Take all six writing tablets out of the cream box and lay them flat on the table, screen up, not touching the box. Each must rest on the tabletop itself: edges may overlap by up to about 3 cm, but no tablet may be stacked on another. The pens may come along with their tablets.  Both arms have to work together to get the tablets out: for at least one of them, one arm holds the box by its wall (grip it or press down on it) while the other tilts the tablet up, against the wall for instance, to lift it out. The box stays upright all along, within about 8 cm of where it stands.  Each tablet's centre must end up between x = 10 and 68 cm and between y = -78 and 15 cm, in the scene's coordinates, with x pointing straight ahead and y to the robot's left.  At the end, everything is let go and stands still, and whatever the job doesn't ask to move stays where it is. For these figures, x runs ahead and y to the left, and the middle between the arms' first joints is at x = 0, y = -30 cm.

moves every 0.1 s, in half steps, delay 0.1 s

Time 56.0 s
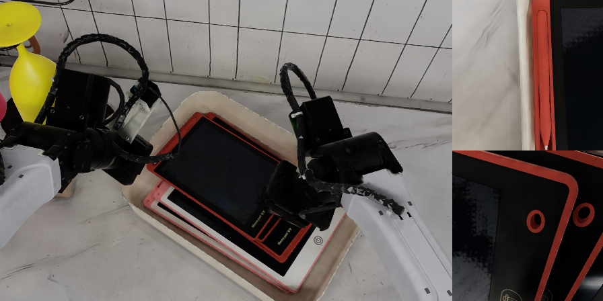C559 R525682329467593513585536462012 L472674352535582546580499440003

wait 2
R491500507500498500500
R480500515502496502500
R473498524507496507500
R470498528512494513500
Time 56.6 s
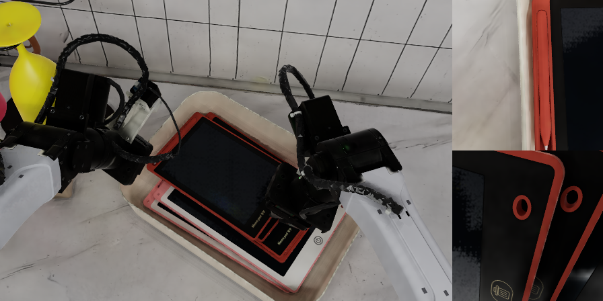C559 R526682327468594509586533461012 L472674352535582546580499440003

R474498528512494513500
R475500528514494510500
R477498527514496510500
R478500529513496508500
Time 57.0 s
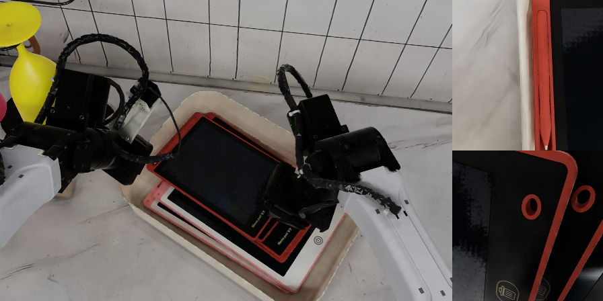C559 R525682327467594508586534461012 L472674352535582546580499440003

R478500529513496508500
R480498529513496508500
R481500527513498508500
R483500526513498506500
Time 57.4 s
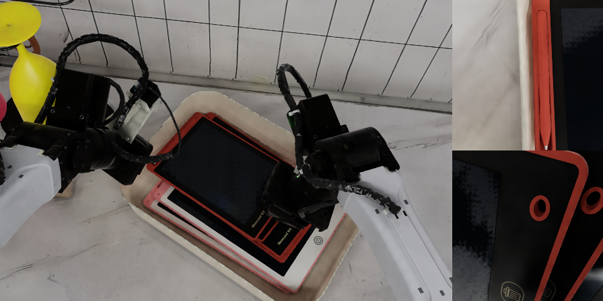C559 R525682327466594508586535462012 L472674352535582546580499440003

R487500522511500505500
R487500522511500505500
R487500522511500505500
R489500522511500505500
R489498522511500505500
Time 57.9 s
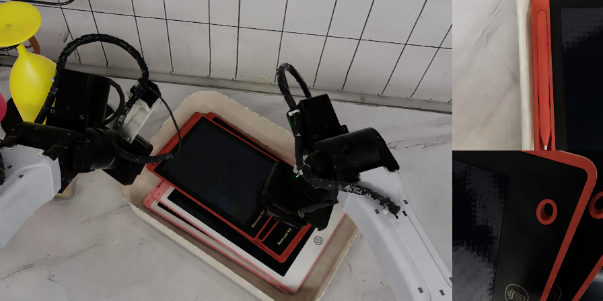C559 R524682328465593509586536463012 L472674352535582546580499440003

R489500522511500505500
R489500522511500505500
R489498522511500505500
R489500522508500503500
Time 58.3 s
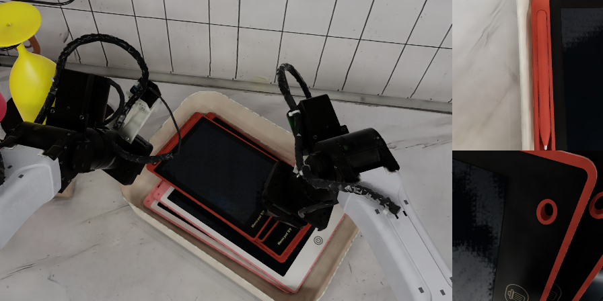C559 R524682328465593509586536463012 L472674352535582546580499440003

R489498522508500503500
R483490521511500505500
R476484519511500509500
R473480522514498512511
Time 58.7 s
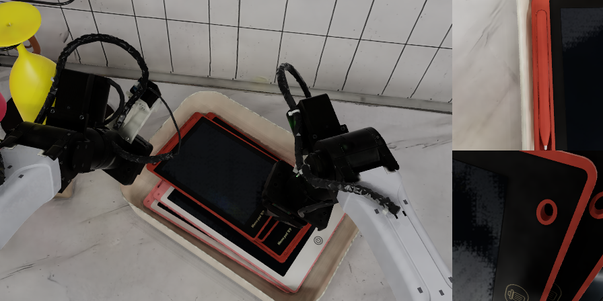C559 R524682328465593509586536463012 L472674352535582546580499440003

R469478524514496514511
R467476525514496514518
R469474522514496512512
R473476522513496508516
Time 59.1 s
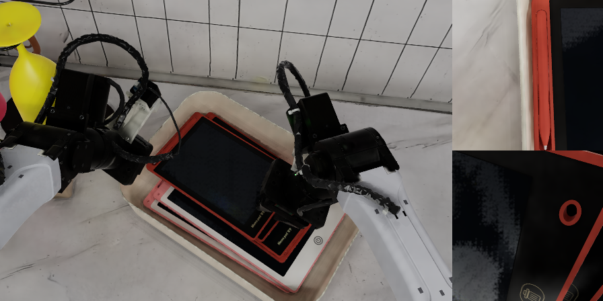C559 R522681329461592510584540464031 L472674352535582546580499440003

R478478519513496504510
R480476517516494498505
R484476516519490491500
R482474517531488488500
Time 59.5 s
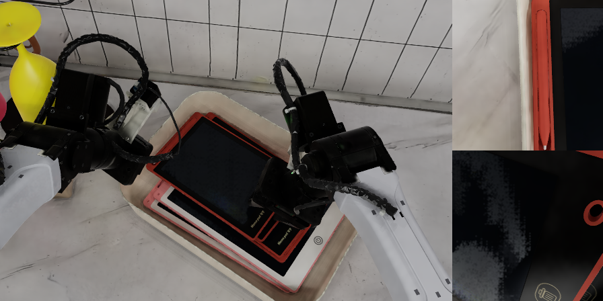C559 R520680329461591511585541466043 L472674352535582546580499440003

R482468517542488484500
R482466519551490487500
R485462520555490488500
R487460526557494492500
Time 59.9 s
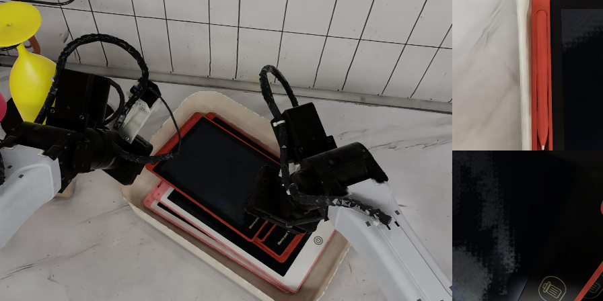C559 R519680328467592520590537476043 L472674352535582546580499440003

R487458526558496496500
R488454528558498498500
R488452530558498498500
R490450530557502500500
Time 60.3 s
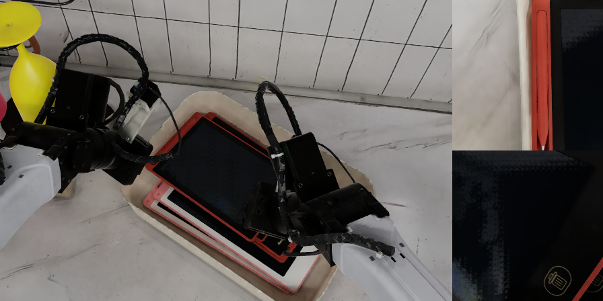C559 R519680327470587538592538487043 L472674352535582546580499440003

R490448530557506500500
R490448530545506502500
R492450529533504504500
R492450529523502505500
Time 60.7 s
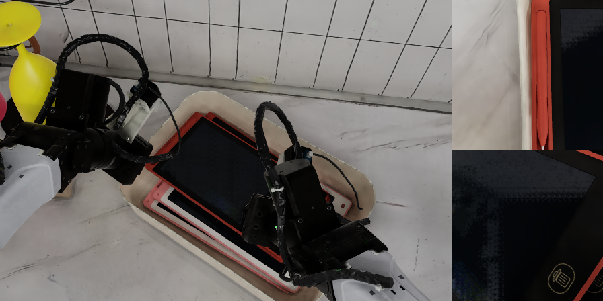C559 R519680327472580553593537493043 L472674352535582546580499440003

R492450529521502505500
R492450527521502507500
R490450528521502507500
R490450528521502507500
